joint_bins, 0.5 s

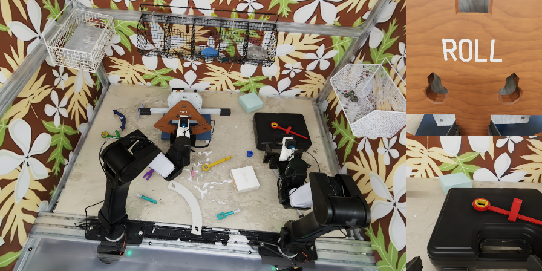R joints 0 88 9 68 -2 -2, 354 -288 101, 98 6 -20, 6 -100 2, 95. L joints -40 115 41 69 -47 1, 420 111 116, 99 11 -7, 10 -99 -7, 26. Camera -158 2 876, 57 2 -82, 8 -100 3

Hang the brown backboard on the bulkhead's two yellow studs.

128 128 128 128 128 128 255 128 128 129 126 126 128 0
